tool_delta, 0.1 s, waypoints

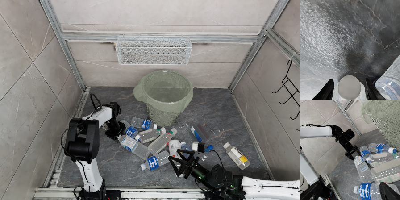R 121 666 251, -77 5 64, 53 61 59, 92. L -173 843 424, 15 98 -10, 52 1 86, 47. Camera 874, 1 76 65, 100 -1 0

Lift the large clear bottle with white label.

R500500499500500500500 L502500502500500501499
